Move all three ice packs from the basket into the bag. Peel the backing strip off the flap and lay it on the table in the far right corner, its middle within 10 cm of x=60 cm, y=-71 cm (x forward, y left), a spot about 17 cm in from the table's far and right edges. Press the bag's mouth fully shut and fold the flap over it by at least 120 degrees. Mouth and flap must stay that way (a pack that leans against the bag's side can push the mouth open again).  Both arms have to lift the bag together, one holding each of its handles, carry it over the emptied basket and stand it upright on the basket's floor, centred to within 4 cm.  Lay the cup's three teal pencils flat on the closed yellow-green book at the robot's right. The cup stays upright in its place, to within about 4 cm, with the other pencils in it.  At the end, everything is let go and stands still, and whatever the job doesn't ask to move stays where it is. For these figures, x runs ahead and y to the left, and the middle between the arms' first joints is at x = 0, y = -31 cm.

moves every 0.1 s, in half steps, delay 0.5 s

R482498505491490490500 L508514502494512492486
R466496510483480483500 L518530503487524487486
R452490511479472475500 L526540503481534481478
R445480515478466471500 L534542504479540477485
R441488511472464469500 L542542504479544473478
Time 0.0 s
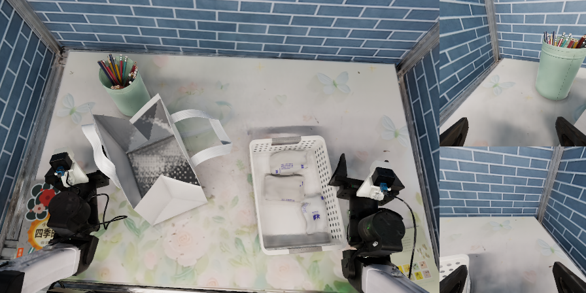C570 R586661302521508597597489480092 L413668306472516595596502528093

R442500507468462468500 L546542506479546473485
R442502501466462468500 L548540507481546473478
R442504497466460470500 L548542507479546473485
R444502493466460470500 L548548505476546471479
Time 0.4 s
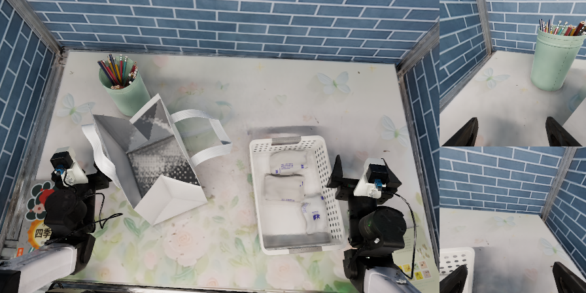C570 R582661302515514598598481488092 L414673306481524595598499519068

R445498489466460472500 L548546503476548471486
R447496483466460472500 L548546501478548471480
R447494479466458472500 L548544497479548473486
R450496473467458474500 L552540497483544479485
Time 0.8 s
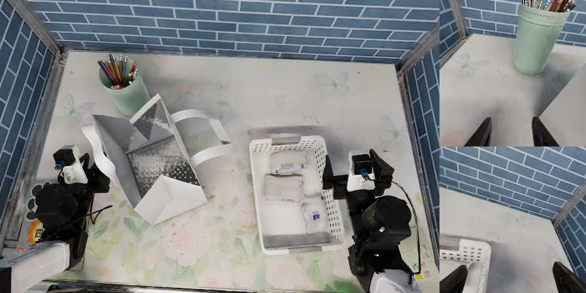C570 R575659304501526597594467508092 L418680307504536593599488501039

R452496470467458474500 L554534499487538483493
R454496466465458476495 L552524507491528488500
R456498464465458476495 L551516513496520494500
R458504464463458476500 L549504523500518496500
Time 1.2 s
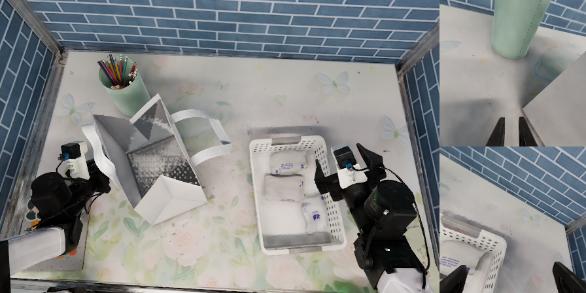C570 R568659303489541590586458530092 L423687308527545585595473484012

R462512460461458476500 L546500528502514498500
R464512458459460478500 L542498532502512498500
R468508456459460478500 L544500532500512498500
R470508456459460480500 L544502532500512498500
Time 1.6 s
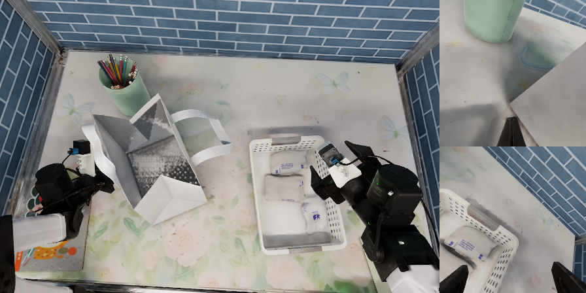C570 R562656301479556580572454551089 L429693309543548576589463473000

R474510455459458480500 L542504532498512498500
R475512453459458482500 L542506528496510498500
R477512453459460482500 L543506526496510498500
R479512453459460482500 L543508524496510498500
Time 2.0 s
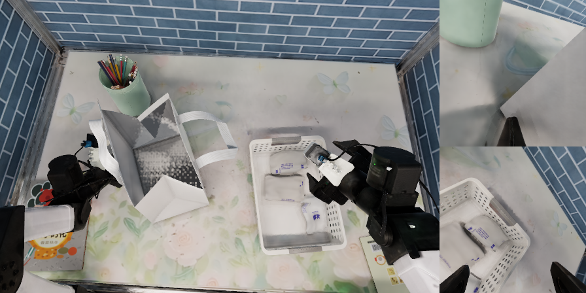C570 R557656298474571565556456570088 L436693313550547573586464465000

R482512455457460482500 L543510522496510500500
R488514457455460484500 L529510514496506500500
R492516458455460482500 L516508507
R496520458455460484500 L482500499
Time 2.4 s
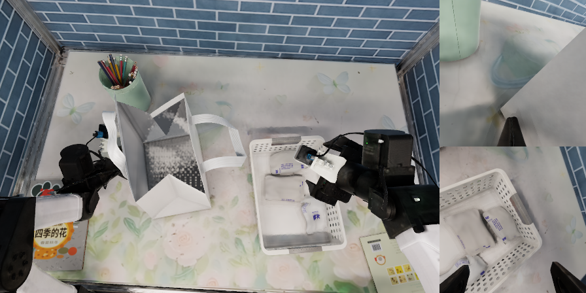C570 R555657295473584547538465586088 L443692318555546570584464459000

R498520458455460484500 L456494494496496500500
R500514460465472488500 L437476487498494498500
R502506460476482491500 L425454480
R502498462484490495500 L451454479
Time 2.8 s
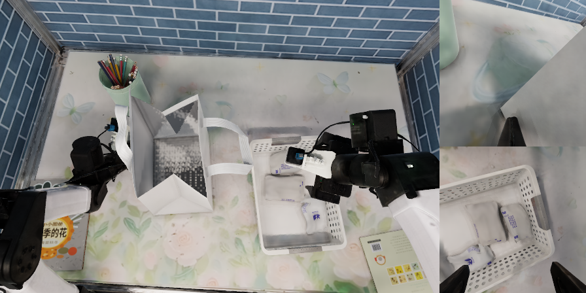C570 R552658293473593526519479596088 L449692321558546567581464454000

R501494472488492499500 L458452472502504500500
R501492478490494499500 L464460466498504500500
R499492480492496500500 L458460462
R499496484492498500500 L470470472
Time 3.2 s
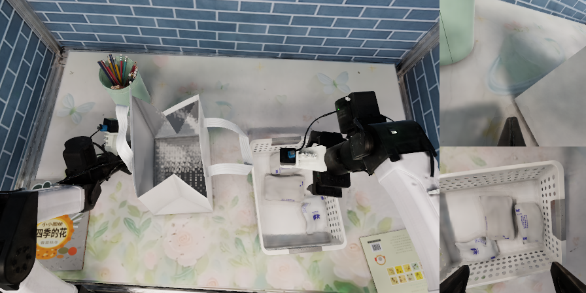C570 R552662292477597507503493600088 L442692320556548568583462459000

R499500486494498500500 L480480471498504500500
R498500492 L487484473
R498500498 L481476477
L481474481500502500500
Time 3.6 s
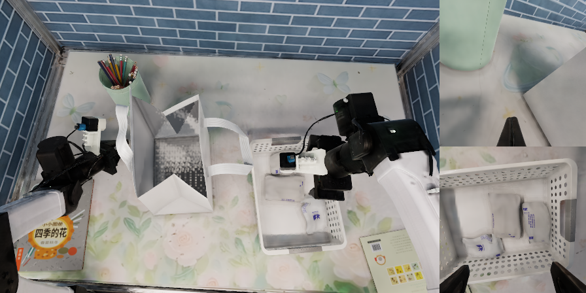C570 R552661290478598504500496600088 L433684318554547570584463461000

L487478483
L489478487
L489476491
L488474493
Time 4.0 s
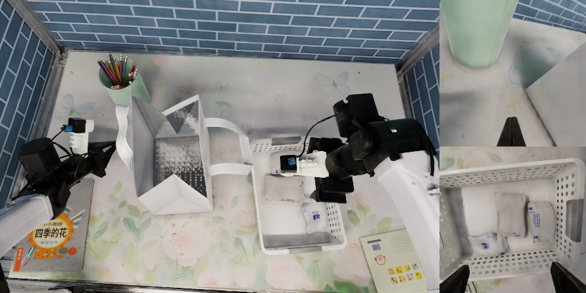C570 R552661288479598500499499600088 L429681315553548570585463462000

L488470495506504500500
L492470498508504500500
L496472500508504500500
L498476504508504500500
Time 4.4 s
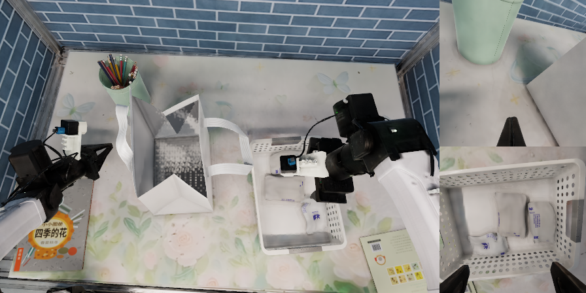C570 R552661288479598500499499600088 L426679313552549570585462464000

L498478504508504500500
L498478504508504502500
L498478504508504502500
L498480504506502502500
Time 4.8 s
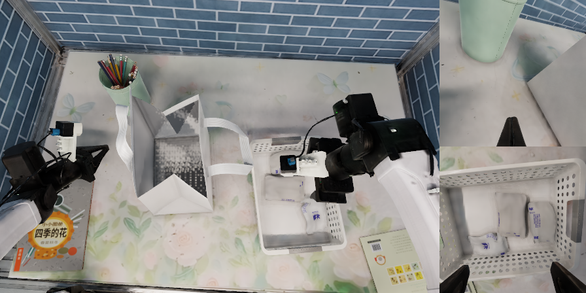C570 R552661288479598500499500600088 L424678312552550569585461464000

L500484504
L500492502
hold
hold
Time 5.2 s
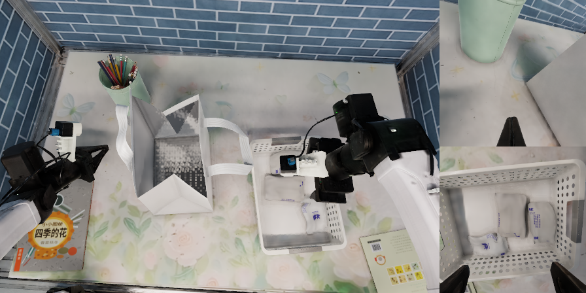C570 R552661288478598500499500600088 L424678312553549570585461463000

hold
R502530500500500492500
R502560500499500486500
R506582498499500480500
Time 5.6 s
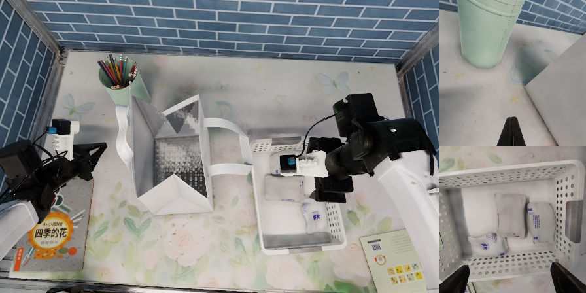C570 R552661288478598501499499600088 L424675312553547570584463462000

R510594497499502476493
R514594505503504474493
R515588509505506474500
R515588509505506478500
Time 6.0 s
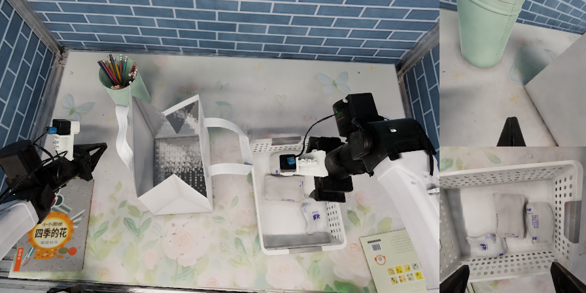C570 R552662289478598501498498600088 L424675312553548570584463462000

R515582511505506482500
R515560509505504486500
R510552507505504490500
R508546506506502492500
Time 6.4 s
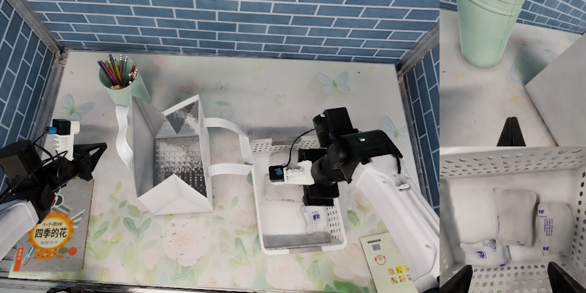C570 R551676287487599498496501600081 L424675312553548570584463462000

R508548500502502494500
R508540498500502494500
R508534498500502494500
R508530496502504494500
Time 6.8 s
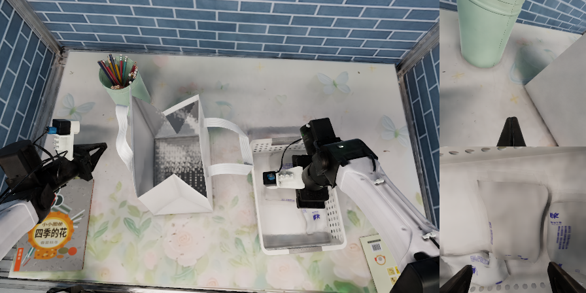C570 R552687288493600499497501600081 L424675312553548570584463462000

R510530493500504494500
R510528491498502494500
R510528491498502494500
R510528491498502494500
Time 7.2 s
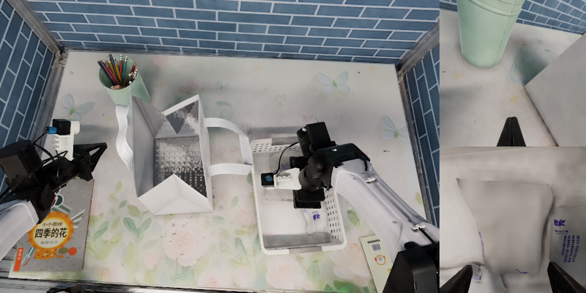C570 R552693289494600500497499600081 L424675312553548570584463462000

R509530489498502494500
R509524489498502494500
R509518489498502494500
R509512489498502494500
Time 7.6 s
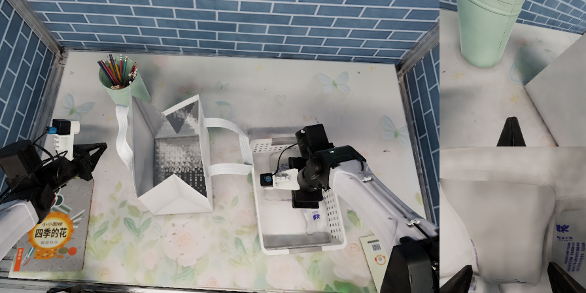C570 R552696289493600501498498600081 L424675312553548570584463462000

R509512489498502494500
R509512489498502494500
R509512489498502494500
R509510489498502494500
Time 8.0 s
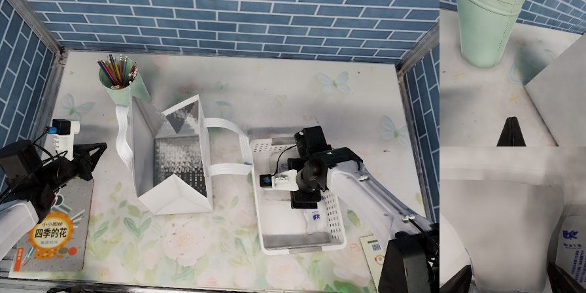C570 R552698289493600501497499600081 L424675312553548570584463462000

R508506494
R506506492
R506506494
R504504494
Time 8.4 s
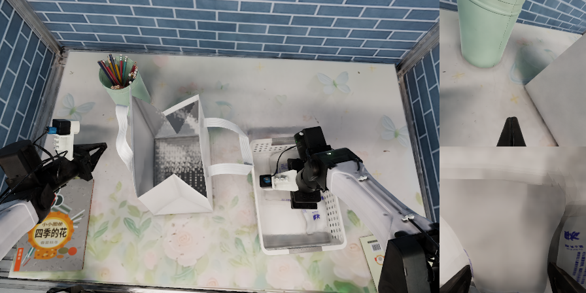C570 R552699289494600501498499600081 L424675312553548570584463462000

R504506492
R504504492
R504502492
R504502492498500498494
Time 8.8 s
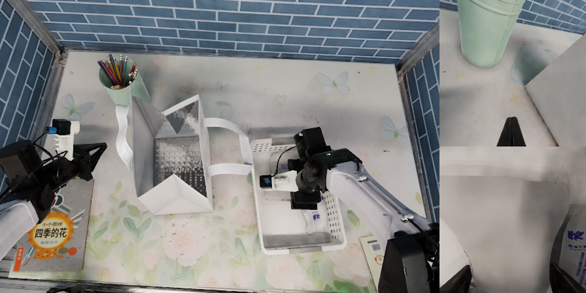C570 R552699289494600501498499600081 L424675312553548570585463462000

R504502492498500498494
R504502496498500498489
R504502498500500498489
R504502500502500498489
R502502500502500498489
R502502502502500500489
R502502502500500500489
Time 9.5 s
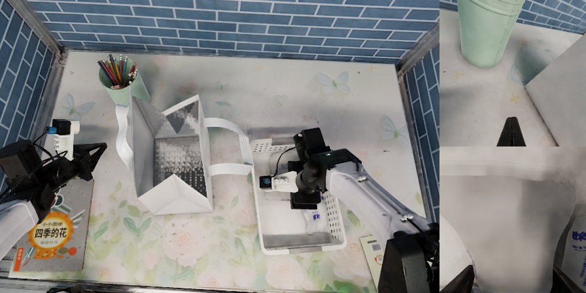C570 R552699288495600500499500600074 L424675312553548570585463462000

R502502502500500500489
R500502502500500500494
R500502502502498500494
R500502502502500500494
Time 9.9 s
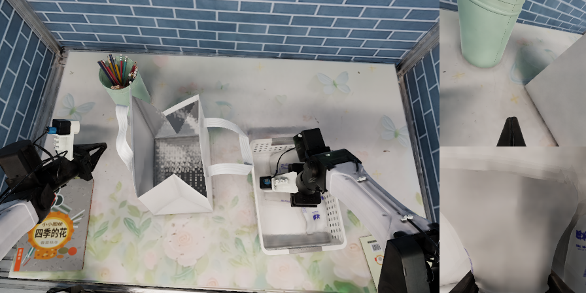C570 R553699288496600500499500600061 L424675312553548570585463462000

R502502502500500500504
hold
hold
hold
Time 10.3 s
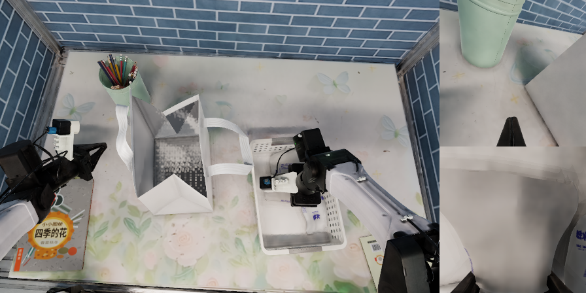C570 R553699288496600500499500600060 L424675312553548570585463462000

hold
R500470500
R500440500
R500400500
R500366500
R500350500511512513500
R503352490513524525500
R497362478514532533500
R487364479512538539500
R461360486516538543500
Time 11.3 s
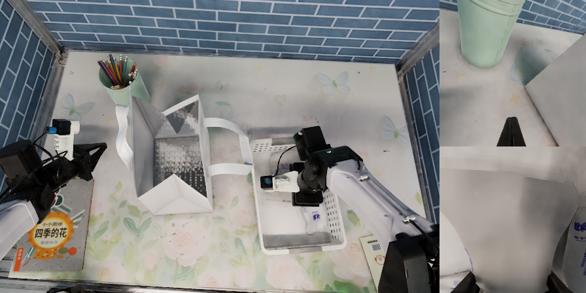C570 R553695288498600498499502600060 L424675312553548570585463462000

R445352491520538545500
R432346496521538547500
R422342498521540547500
R404342501521538549500
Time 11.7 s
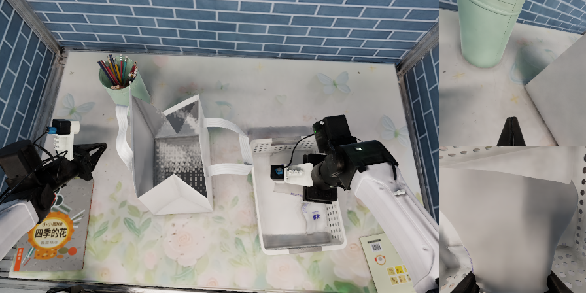C570 R555677288491599506510495599060 L424675312553548570585463462000

R394342500519538551500
R422378496514528541500
R418380500512530541500
R408376503512532543500
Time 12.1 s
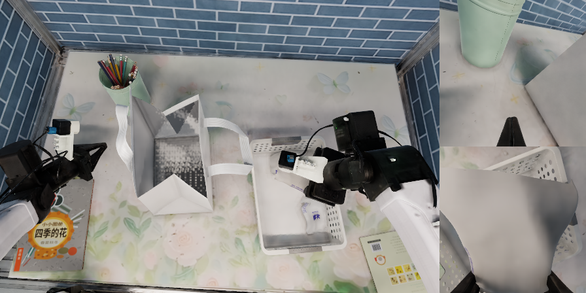C570 R550660288478596517530490595060 L424675312553548570585463462000

R384362510515534549500
R410388509514526541500
R413398519510530542500
R419414522508530538500
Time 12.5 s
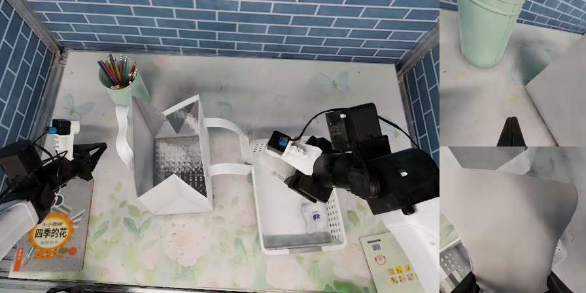C570 R537645289467590528546490588060 L424675312553548570585463462000

R409406527510530540500
R405404523512528539500
R431414524512524533500
R431418526512526535500
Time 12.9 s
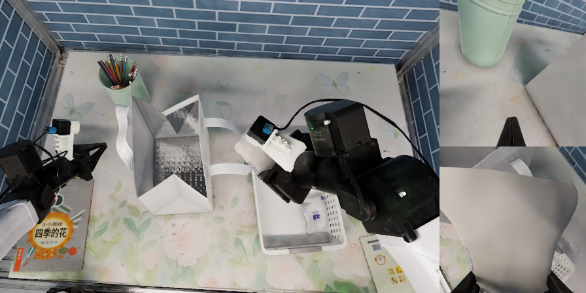C570 R522632288457583535557495582060 L424675312553548570585463462000

R425420524512528537500
R409416523512528539500
R427420522512522535500
R429422526512524537500
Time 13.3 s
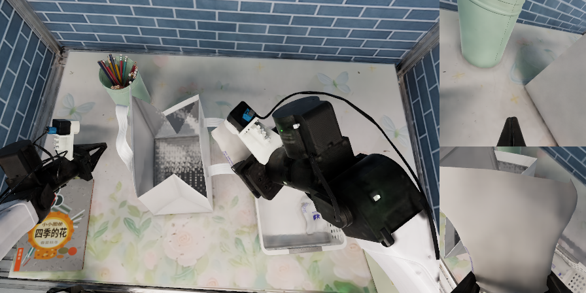C570 R509626290453579539567503574060 L424675312553548570585463462000

R429426524510528538500
R421424524510528540500
R431426520512522535500
R441432519512520533500
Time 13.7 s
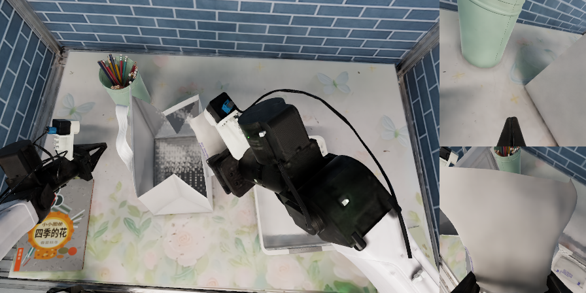C570 R497623290451575543574510567060 L424675312553548570585463462000

R453432521512520531500
R455430520512520531500
R455432516512516529500
R461432516513514527500
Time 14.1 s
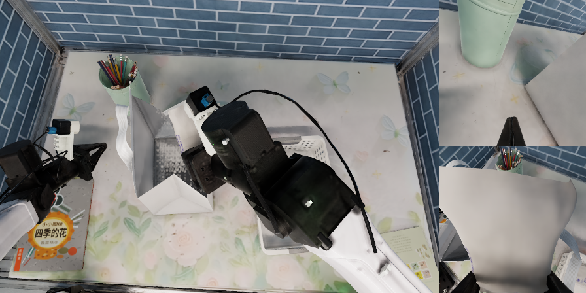C570 R487623292449572547580518558060 L424675312553548570585463462000

R467432516513512527500
R471432516513510525500
R471432514513510525500
R469432514513508525500
